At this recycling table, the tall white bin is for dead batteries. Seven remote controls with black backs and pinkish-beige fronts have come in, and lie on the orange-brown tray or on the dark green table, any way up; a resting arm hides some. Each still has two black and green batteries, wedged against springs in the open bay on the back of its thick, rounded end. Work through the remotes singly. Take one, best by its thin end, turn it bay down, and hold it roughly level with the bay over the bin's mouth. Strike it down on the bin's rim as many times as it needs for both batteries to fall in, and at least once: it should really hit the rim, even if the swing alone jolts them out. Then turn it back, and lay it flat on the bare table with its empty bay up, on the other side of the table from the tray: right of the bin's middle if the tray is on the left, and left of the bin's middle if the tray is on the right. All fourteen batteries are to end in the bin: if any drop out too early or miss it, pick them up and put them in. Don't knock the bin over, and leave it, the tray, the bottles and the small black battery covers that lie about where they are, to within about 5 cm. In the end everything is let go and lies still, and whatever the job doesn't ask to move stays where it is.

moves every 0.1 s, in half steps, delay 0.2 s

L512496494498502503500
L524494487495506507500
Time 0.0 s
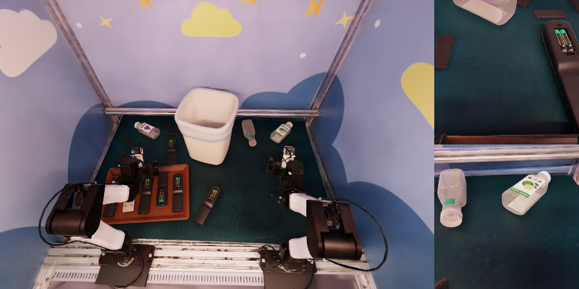C553 R575694376511537592599501488094 L415708381503554584599490503094

L545488475489510512491
L562478468487514515491
L569476466484516518491
L566478466482516519495
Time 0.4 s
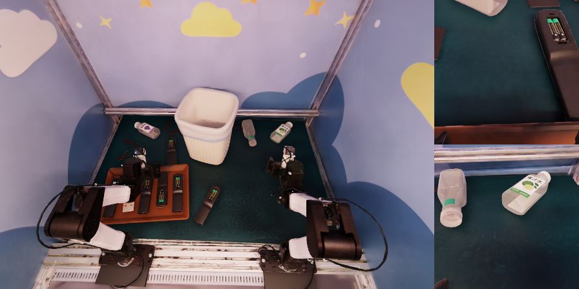C553 R575694376511537592599501488094 L420709378505558582600492499088

L563484467479514519493
L563486464476514517495
L562488461474512516500
L562486461472512515500
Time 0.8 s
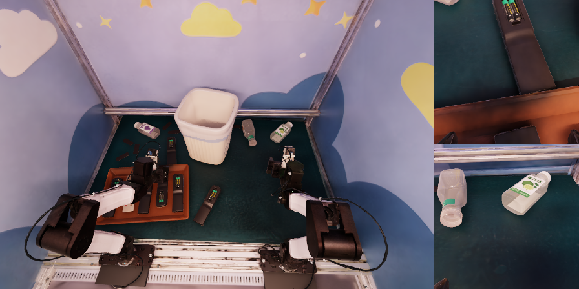C553 R575694376511537592599501488094 L433707372510566575599499488078

L562486458472510515500
L560488457472510515500
L560494454470508515500
L557502452468508517500
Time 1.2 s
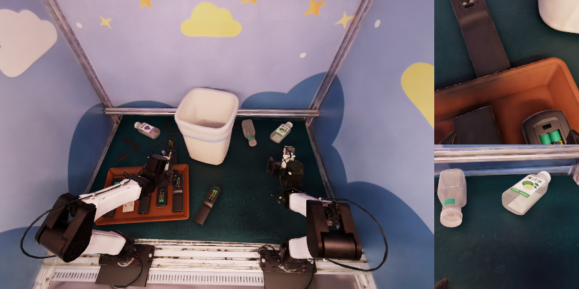C553 R575694376511537592599501488094 L445705367513576564597503477077

L556504449467508518500
L554500448469508520500
L554498448469508520500
L554496448470508521500
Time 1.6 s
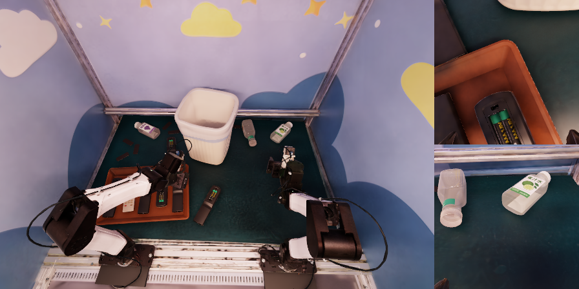C553 R575694376511537592599501488094 L457704360513585551595505468077

L554496448470506521500
L554496448468506521500
L556496449467506518500
L556498446466506517500
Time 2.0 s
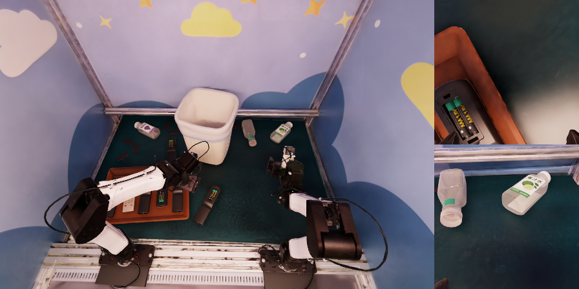C553 R575694376511537592599501488094 L469703354510592538591507460077

L531500456473504513500
L527500458475502511500
L525500461473500510500
L536498467475500507500
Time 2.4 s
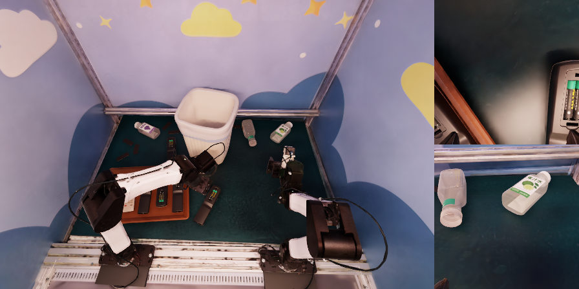C553 R575694376511537592599501488094 L479703349506596526589507455077

L528498471481502506500
L518500471481500506500
L513498475483500507500
L518496478484500506500
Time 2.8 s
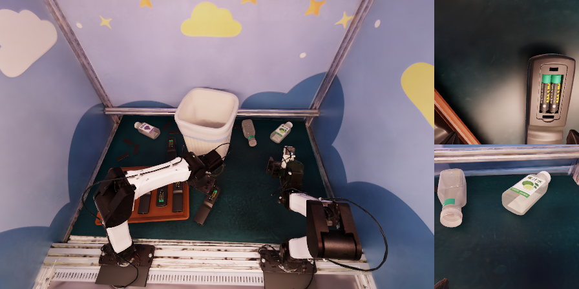C553 R575694376511537592599501488094 L485703346505598517589504454077

L518498478485500504500
L515498479485500504500
L514498480487500505500
L514498480487500505500
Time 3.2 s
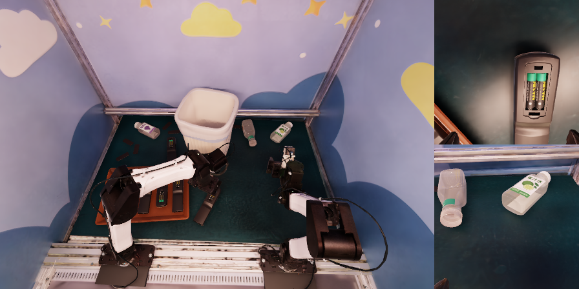C553 R575694376511537592599501488094 L488703344505599512589501454077

L512498479488500503500
L506498482489500505500
L500498486492500504500
L498498489494500505500
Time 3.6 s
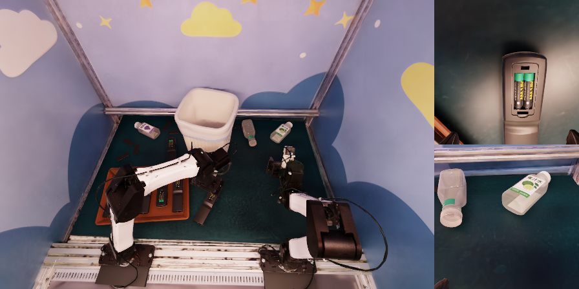C553 R575694376511537592599501488094 L491703343506600507589498454077

L498498489497500505500
L499498492497500505500
L499498492497500505500
L499500492
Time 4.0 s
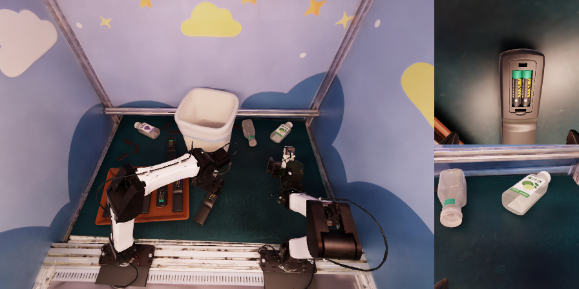C553 R575694376511537592599501488094 L491702343505600506589498454077

L497500493
L498500496
hold
hold
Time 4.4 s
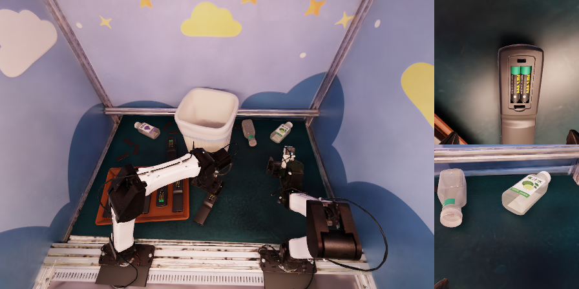C553 R575694376511537592599501488094 L491702342504600505589499454077

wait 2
R496490495505496493500 L502512497
R493482490508494489500 L505522493
R483464478515488476500 L507534487500502500500
R477444474524484466500 L504544483
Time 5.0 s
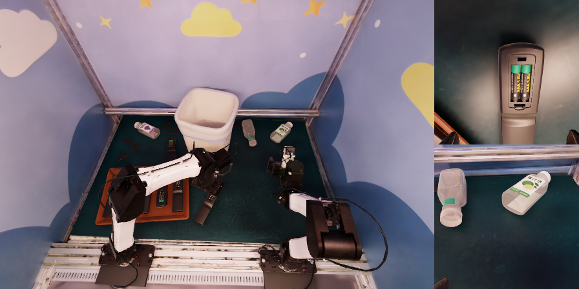C553 R575695375511537592599500488094 L491702342503600504589499454077

R470426473532478459500 L503546485499504502500
R469422475534476456500 L504540488
R468424472533478454500 L503552495
R464424472533476454500 L503568500
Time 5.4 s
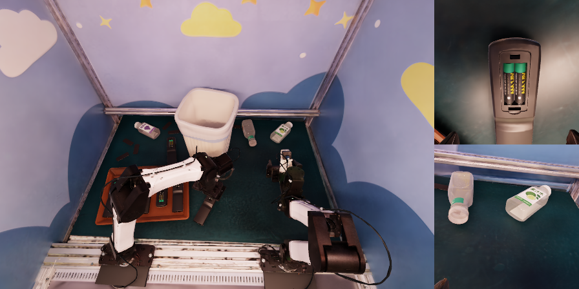C553 R573690371509529595599486495094 L492707339502600504588500452077

R460424469533476454493 L500580503
R460428469533476454493 L502582504
R460430469532476452492 L504564505
R459434468532476452495 L505548506
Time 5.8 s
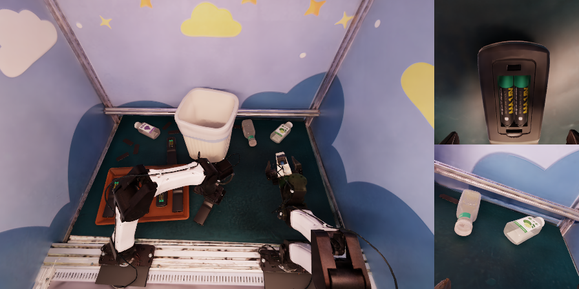C553 R568680366504514599594466501089 L492716338501600503588500452077

R460434467531476453493 L505532506
R457436464531476453500 L502524504
R457436464533476454500 L497518500501500498460
R457442464531476453500 L494516498500500500460
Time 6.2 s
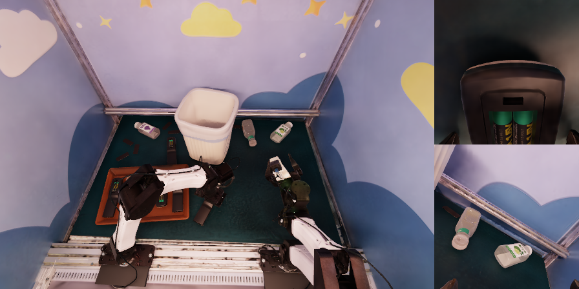C553 R564671361495500600584446504080 L493722339503600503588499452077

R457444464531476453500 L492514497499500502460
R458444463531476453500 L492512497499500502460
R457446460528478454500 L492514497499500502460
R459452461528478454500 L492512497499500502460
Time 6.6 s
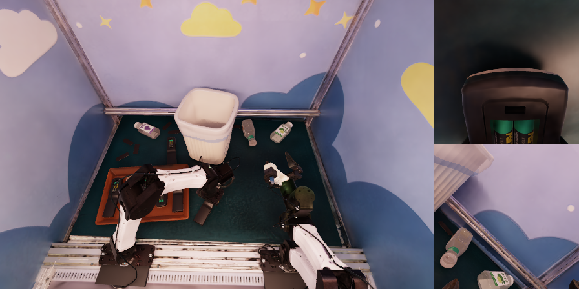C553 R558661356482486597570429503078 L493723339503600504588499452049

R458456465525478454500 L492504497
R458460470524480453500 L492496497
R455456473524480453500 L494478498503500500490
R453444473527478453500 L497460498
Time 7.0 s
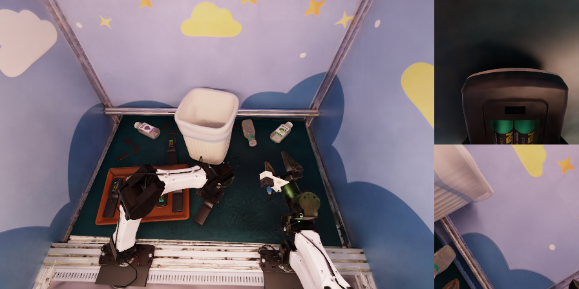C553 R552653350469477592553415497078 L493723339503600504588499452049

R450440484525478451500 L503438495514500490490
R449446496520478451500 L510416493524498483490
R461464499514484463500 L517400493534496473490
R476484500507490476500 L524394500541492463490
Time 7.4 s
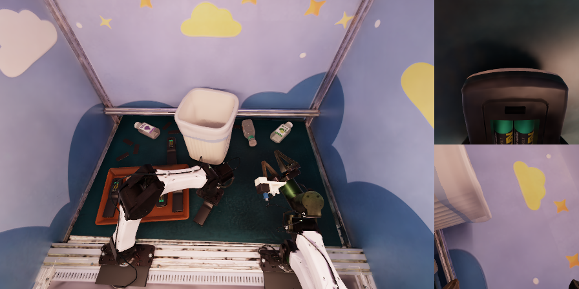C553 R545645347454474585533406490078 L493722338504600505588499452049

R484504498501492488500 L527398504547492462490
R490502497499494494500 L525402503550494462490
R493496500 L532402510549492459490
R494496498 L538398520548488453490
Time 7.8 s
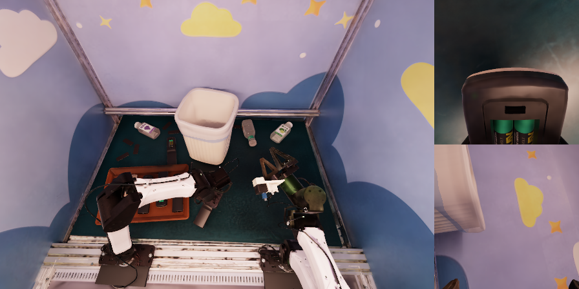C553 R542643347447476581523404486078 L494711334515597520587496452049

R496494499 L546392535546480449490
R498492499 L550390543541476446490
R498490499 L554388548538472444490
R500492500 L553386550535472441490
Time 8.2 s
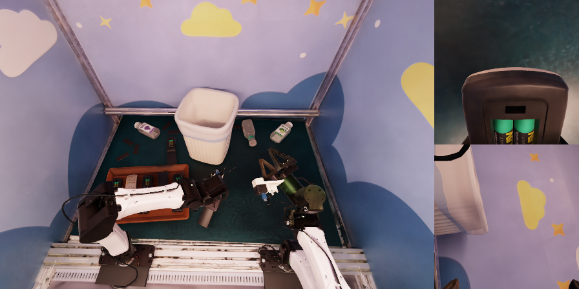C553 R542643347446477581522403487078 L497702334529588538588491453049

R500498500 L552382552531470439490
L550376553528470437490
L549370555525470434490
L548366554523470433490
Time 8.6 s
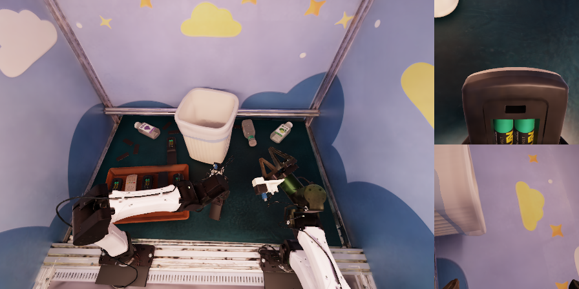C553 R542642347445477580522403487078 L504694339540576551590478462049

L545358557522468432490
L543350560521468429490
L536366550519476442490
L534364552520476441490
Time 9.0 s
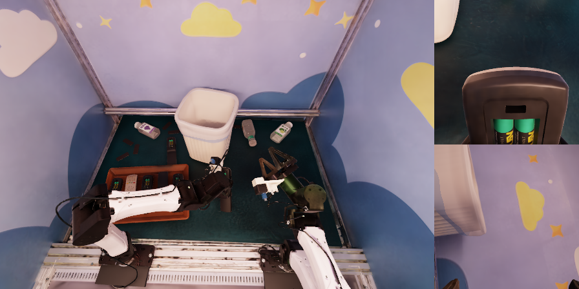C553 R541642347445477580522403487078 L510686344548563561588461471049

L531364556519474440490
L530358561518472434490
L531354566517470431490
L527358566516472430490
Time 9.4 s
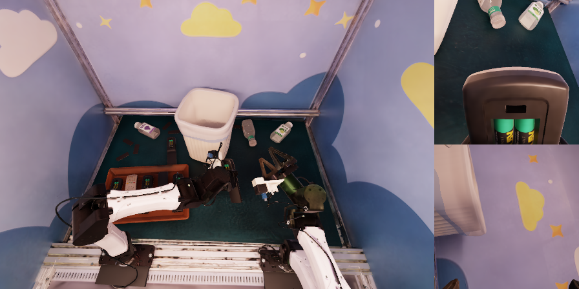C553 R541642347445477580522403487078 L514676348553551568581445478049

L523360563514472429490
L519360563514474429490
L515356562515474427490
L508376547515480442490
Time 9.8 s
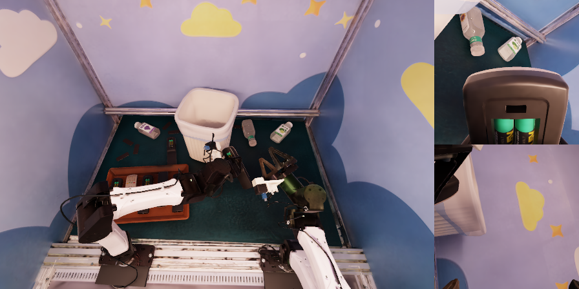C553 R541642347445477580522403487078 L519665356555536575567428485049

L503380544513482443490
L499386539514484446490
L501386540513484448490
L497398532514488456490
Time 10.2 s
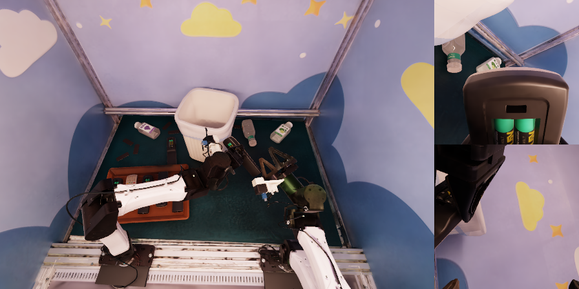C553 R541642347445477580522403487078 L521656362554523581552416489049

L495402528512488459490
L493406524512490462490
L494408525512490462490
L493410524514490463490
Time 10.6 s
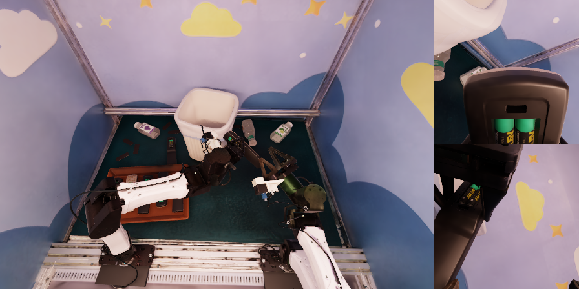C553 R541642347445477580522403487078 L522651366553516583542410490049

L492414521513492465490
L492414521513492468490
L492412521513492468490
L492414519513492468490
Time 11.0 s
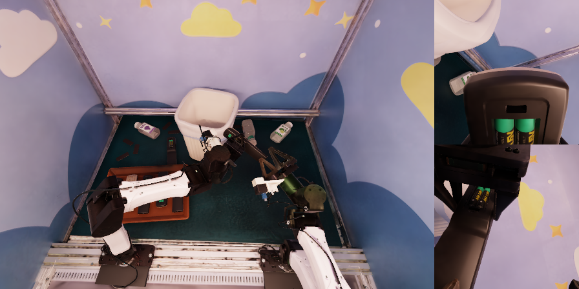C553 R541642347445476580522403487078 L523649368552511585535407491049

L491420513513494472490
L490428510512494477490
L490430510511494478490
L490432510512496479490
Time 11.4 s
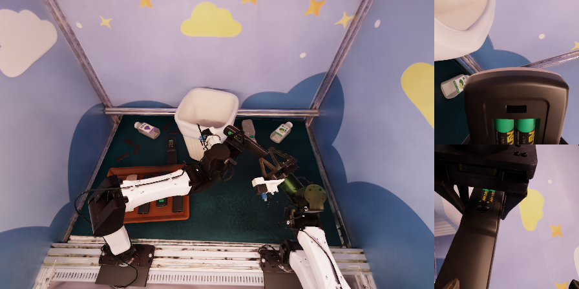C553 R541642347445476580522403486078 L523646369551508586531405491049

L491432509512496479490
L491440506511496481490
L493454503509498487490
L496470499506500492490
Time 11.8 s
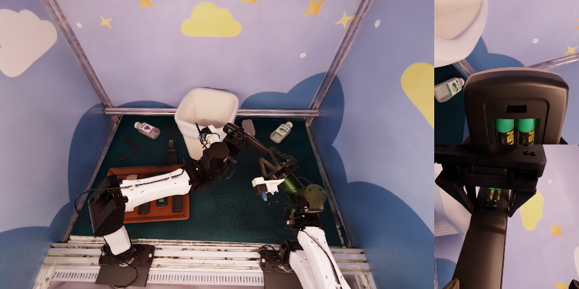C553 R542642347445476580522403487078 L523642370550504586526404489049

L496484499
L497492498
L497494498
L498494496
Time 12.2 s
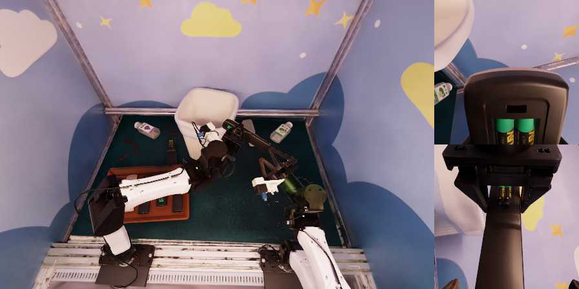C553 R542642347445476580522403487078 L522638371549499587522403487049

L498496496
L498494496
L497496498
L497496498
L497496498
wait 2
L502506501
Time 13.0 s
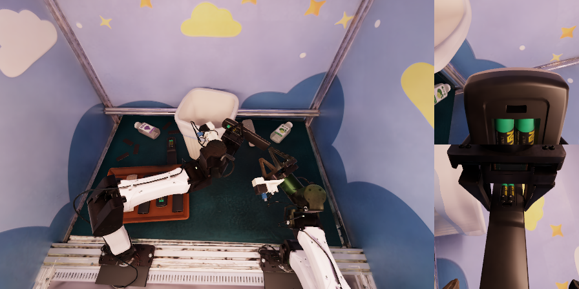C553 R542642347445477580522403487078 L522637371549498587521403486049

L503508500
L503508500
L503508500
L503508500
L503508500
R496500529503500500500 L503506500
R493498559506498499500 L502506501
R487494580506498499493 L502506501
R486468578511500498493 L502504501
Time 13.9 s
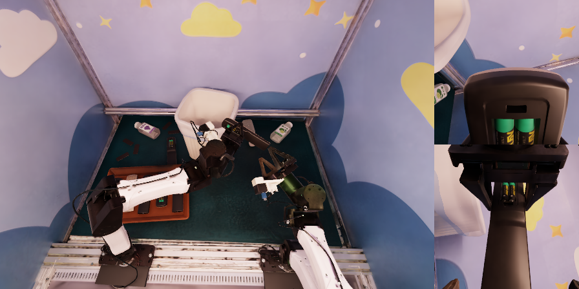C553 R541643349445477580522403488078 L522637371549498587521403486049

R488444551518502498493 L506500495
R496448534517504500500 L516498484500506497490
R498462516514504498500 L514498488
R501468508511502498500
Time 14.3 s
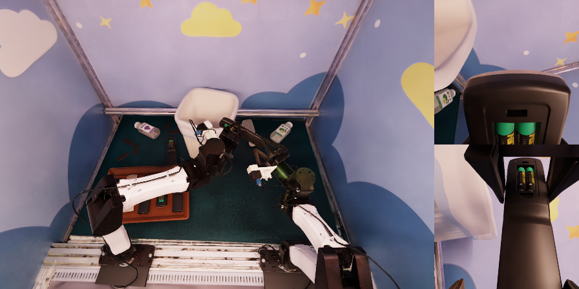C553 R538646361444479580523403491070 L520638372548500588524404487049

R502472504510502497500 L494496508
R500472503510502497500 L494498508
R502474504510502497460 L494498508
R502474504510502497460 L495498507
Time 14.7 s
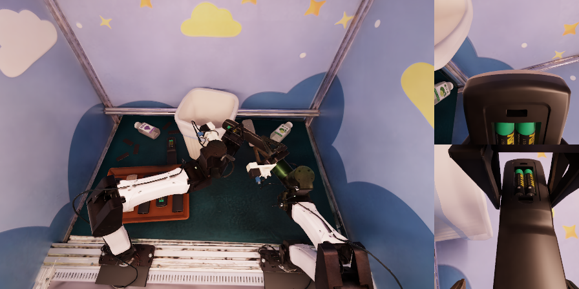C553 R538645362444478580523403490069 L522638370550500587523404487049

R498488503505500496460 L498494503
R499492502502500497460
R499494502502500497460
R500496500501500498460
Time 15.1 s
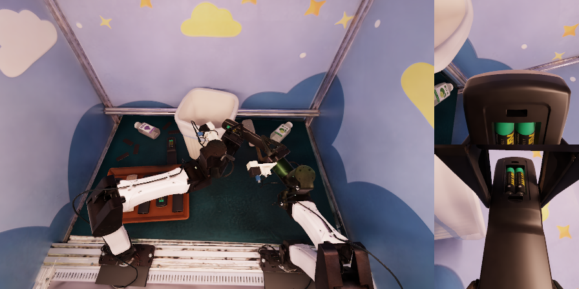C553 R539642362445476580523404487048 L522638371550500587523404487049

R498498499 L502502501500500500522
L502502501500500500522
L500502500500500500520
L502508501
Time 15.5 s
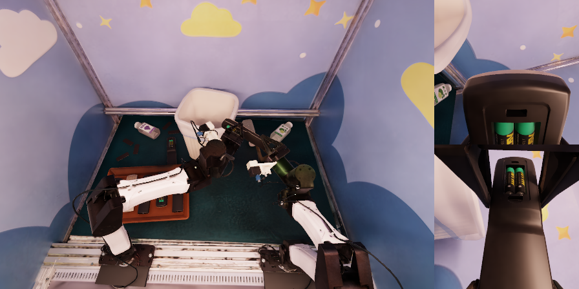C553 R539642362445476580522403486048 L522637371549498587521403486060

R498496499 L500512500
R500494497 L500514500
R501496498 L491514481498500506507
R501494498 L481514464498500506507
R502488501504498501490 L466514441
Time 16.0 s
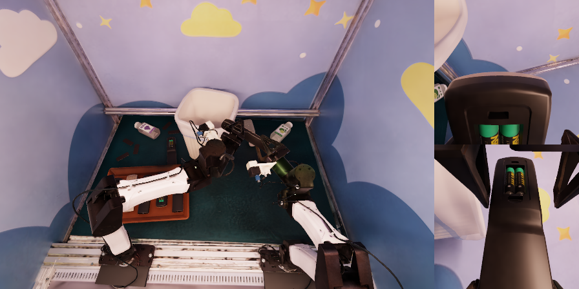C553 R538642362445477580521403486048 L522636371549497587520403486071

R504482505508498499490 L455506421
R505470513513496495490 L448504428498500506500
R505460521520494490490 L445510446496500509500
R507448535530492482490 L443540474488504523500
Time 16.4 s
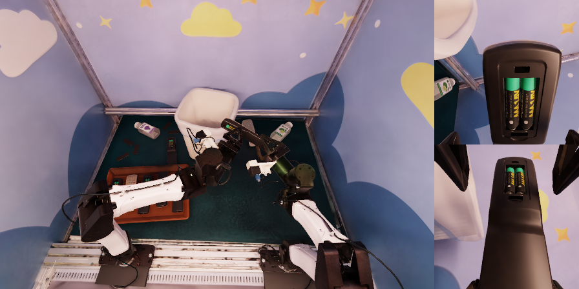C553 R538641363444476579521403485048 L518638362551499586522403487076

R507438542540488475490 L439572489480508538500
R503444551545488468490 L439596496473512545500
R499450553547488465490 L437606502470514550500
R493462554548488463490 L438612497465516549500
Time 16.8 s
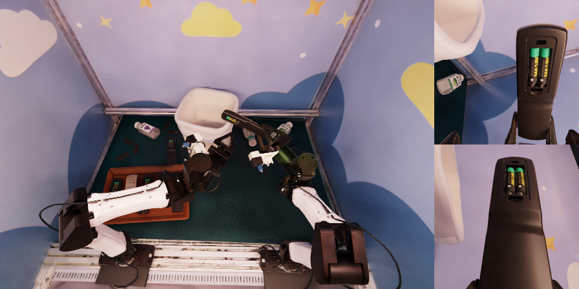C553 R539633370439470574515405474048 L510639357552506585528405489076

R494470560548488463490 L440614491462518549500
R495482565548492463490 L437614482462518549500
R497490569548494463490 L434614480461520551500
R496496571549496466490 L430612474461520551496
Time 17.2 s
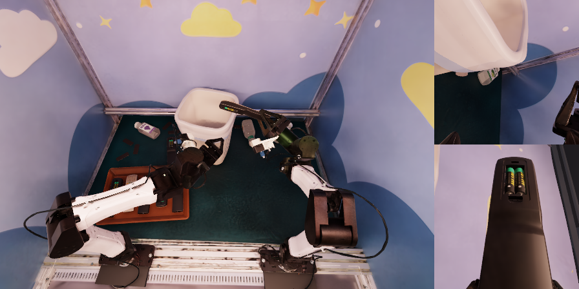C553 R539626382430465562503412453048 L500650360553528580545411501076

R499498573549498469490 L427610472461520551500
R503502571550500472490 L426606469461522551495
R506504571550502474490 L426600467460522550500
R508506567551504477490 L424594468461522548500
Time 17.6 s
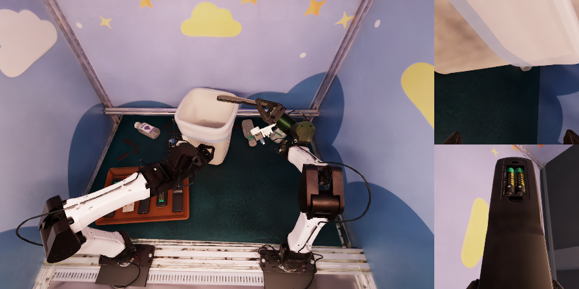C553 R537623394422462549492427432048 L490662359549551570562423512072

R508508567548506480490 L426586469462522546500
R510512566549510483490 L429582472463522545500
R508514567547512487490 L431586473460522545500
R506518568544514490490 L430592474457520546500
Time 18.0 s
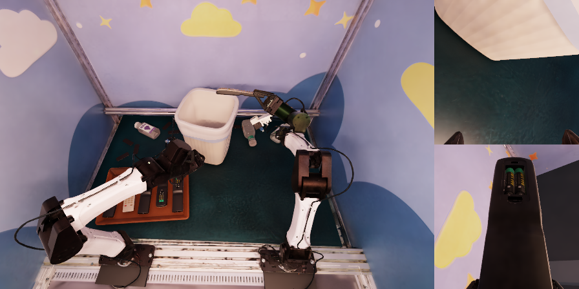C553 R537621405417459538486450415048 L479674357541571556577440520071

R503522568542516493490 L428592473456520547500
R501526567540520496490 L427590475455522546500
R495526565537520500490 L427584475456522545500
R496526554523518502490 L444562475467520533500
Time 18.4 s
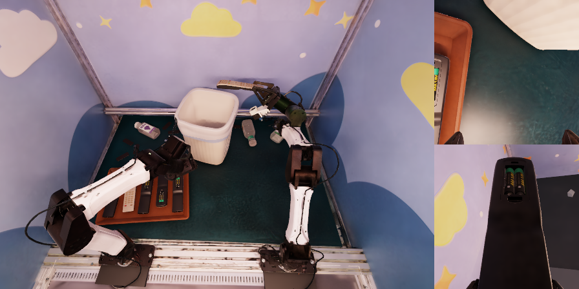C553 R537620413416455529479477405048 L469685357529587540589460524071

R501520543508514506490 L449554476468520531500
R509518536497512508490 L454544479470520528500
R514514532494510508490 L456544486470518528500
R514514532493508510490 L458540483475516524500
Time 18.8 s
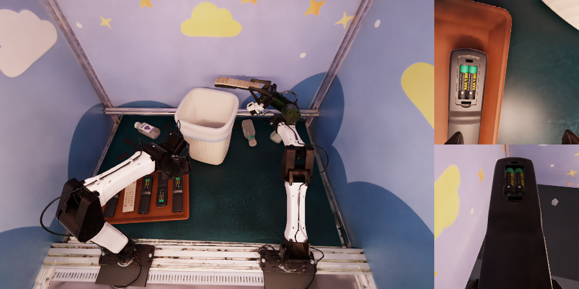C553 R534622417415454525475494403048 L462693357518595525595477521071

R514516532490508510490 L465536480477514523500
R513518529491506509490 L468530482480514520500
R511516523491506506490 L469526488482512519500
R508512513495504504490 L467526488482512519500
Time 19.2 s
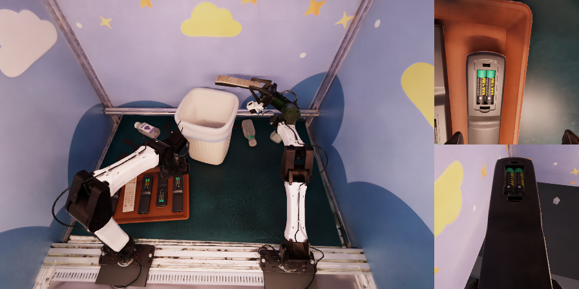C553 R535622418417452527473494404048 L458697358511598516598486517071

R504504505 L469522485483508517500
L470522486486508517500
L472522487484510518500
L471522489484510518500
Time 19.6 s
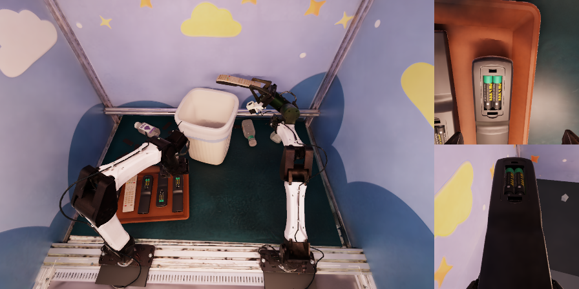C553 R536624421418451530471490405048 L457699359508599512599491513071

R501500496 L474520489487506515500
R499496494 L474516481488504513500
R499494494 L477512481489502512500
R497494493 L478512479489502512500
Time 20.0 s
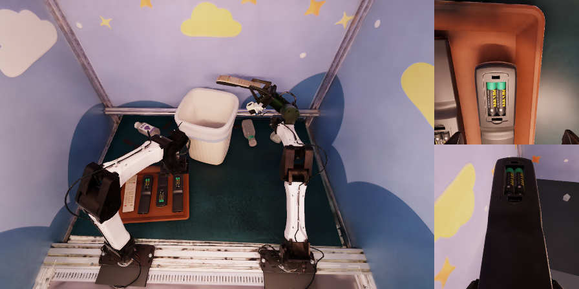C553 R536625422419451531471489405048 L456701360505599510599494510071

R497494493 L478512479489502512500
R499494494 L480512480490502510500
R499494494 L483510483491502509500
R499496494 L487510488493502507500
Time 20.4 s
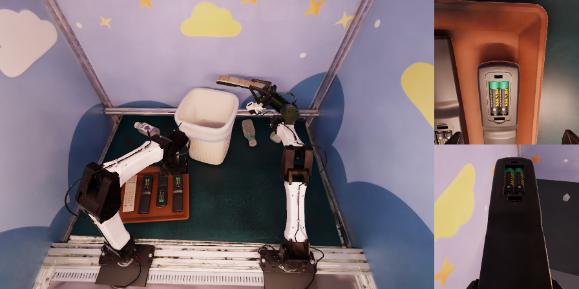C553 R536625421419451531471489405048 L455701360504599509599495510071

R498496496 L490508490495500504500
R500496497 L495506494
R500496497
R498496496
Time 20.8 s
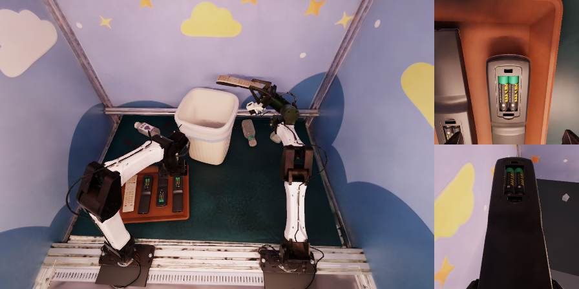C553 R536625421419451531471490405048 L454702358501600506600499509071

R498496496
R500496497
R500496497
R500496497
R498496496
R500496497
R500496497
